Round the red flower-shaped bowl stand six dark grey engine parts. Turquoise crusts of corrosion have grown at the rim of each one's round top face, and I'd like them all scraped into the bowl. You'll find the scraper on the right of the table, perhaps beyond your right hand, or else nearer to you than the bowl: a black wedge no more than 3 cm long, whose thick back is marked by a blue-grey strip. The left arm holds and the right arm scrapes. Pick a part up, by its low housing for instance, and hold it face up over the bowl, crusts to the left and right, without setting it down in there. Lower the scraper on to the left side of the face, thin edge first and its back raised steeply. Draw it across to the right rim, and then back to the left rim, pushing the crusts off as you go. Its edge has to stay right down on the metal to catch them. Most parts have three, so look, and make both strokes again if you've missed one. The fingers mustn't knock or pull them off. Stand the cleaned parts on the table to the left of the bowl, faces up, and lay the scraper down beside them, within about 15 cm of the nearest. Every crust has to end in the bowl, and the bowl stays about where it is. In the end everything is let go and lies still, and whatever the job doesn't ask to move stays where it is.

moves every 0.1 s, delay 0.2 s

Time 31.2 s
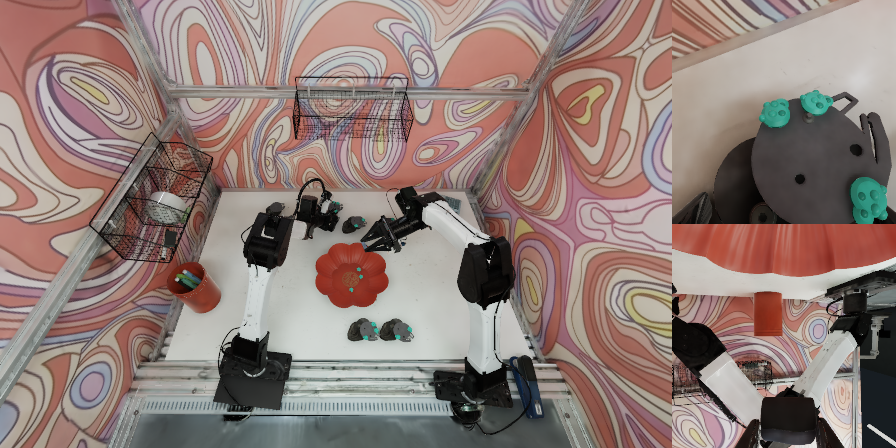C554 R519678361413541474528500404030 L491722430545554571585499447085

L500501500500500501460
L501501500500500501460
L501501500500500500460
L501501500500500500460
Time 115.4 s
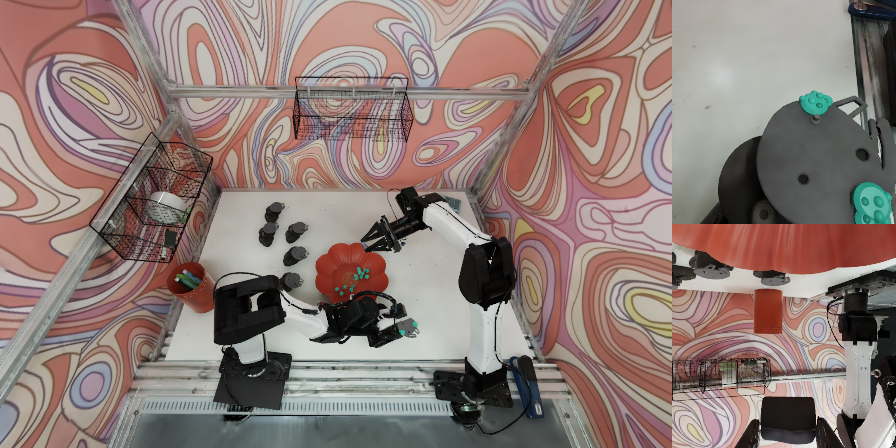C554 R519678361412540475528502404030 L544702311586550514516499401057

L437461520505515500490
L432483523505516501460
L431494523505517501460
L439503530503517500460
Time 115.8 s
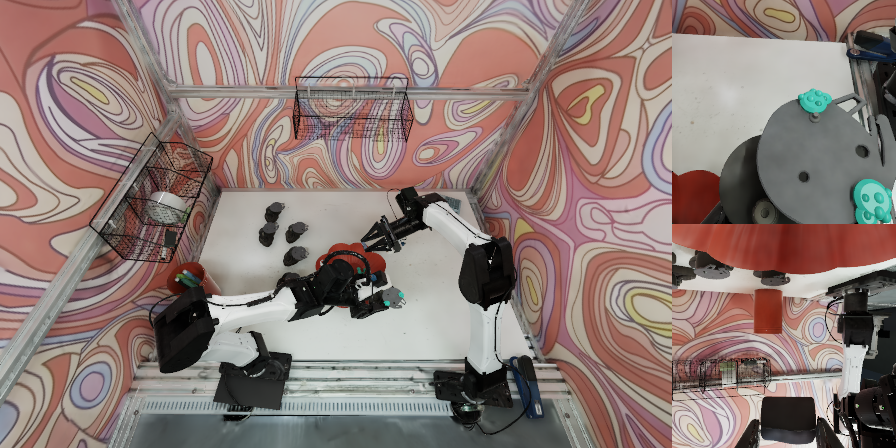C554 R519678361412540475528502404030 L529682324588545513514502401056

L446507537501516498490
L465510547499514498490
L480512555498513497490
L495512547499512496490
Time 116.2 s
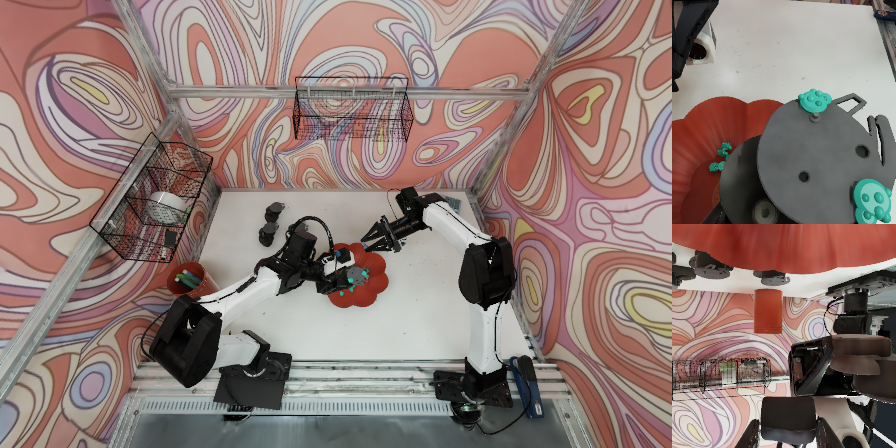C554 R519678361412540475528502404030 L507689343584553511513499401056

L503511537498510496490
L506499516500509494490
L507487503502508492490
L506480495503507491490
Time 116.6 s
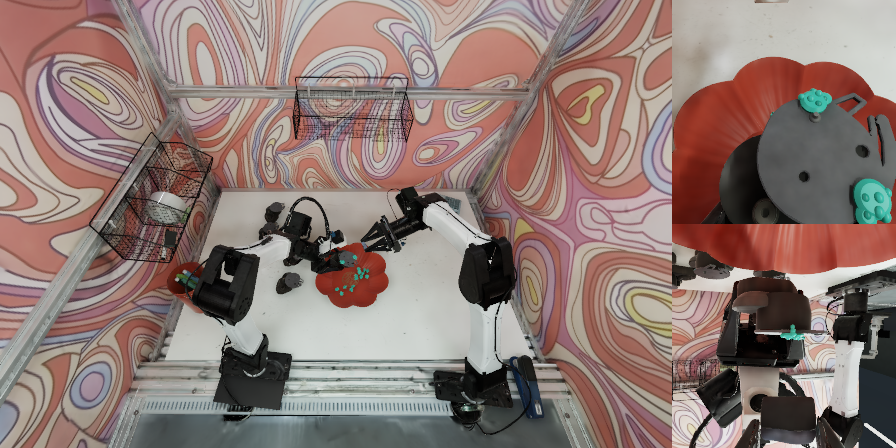C554 R519678361412540475528502404030 L503700361581559504510493401056

L506478493502506491490
L505479494501505491490
L505478494501505491490
L505479495501504492490
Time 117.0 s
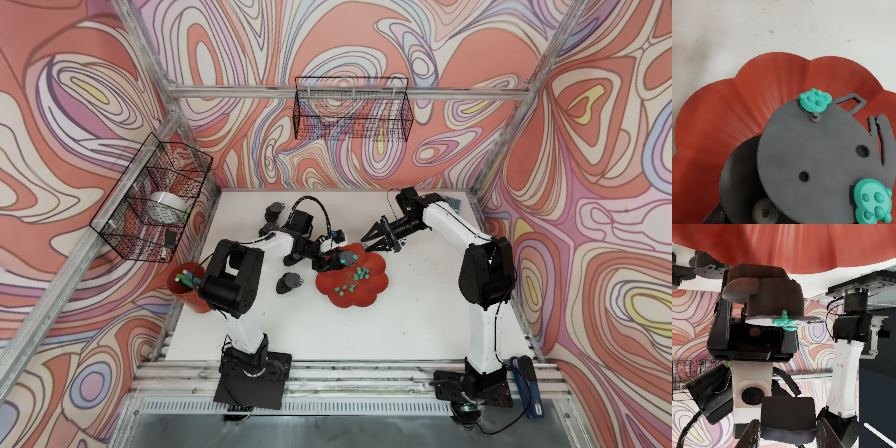C554 R519678361412540475528502404030 L503702362581559503508493401056

L505481497502504493490
L504485497502503494490
L503490498501502496490
L501496499
